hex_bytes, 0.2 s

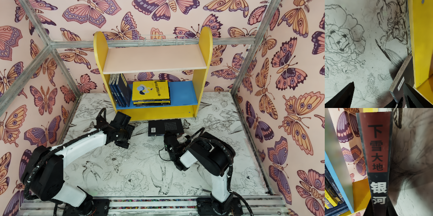R 18 830 495, -18 35 92, 3 93 -35, 13. L -189 786 451, 17 88 44, 30 -47 83, 75. Camera 882, -1 77 64, 100 1 0

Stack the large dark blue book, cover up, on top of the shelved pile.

8037FE803800800800FFF80A8098067F38117FE33A
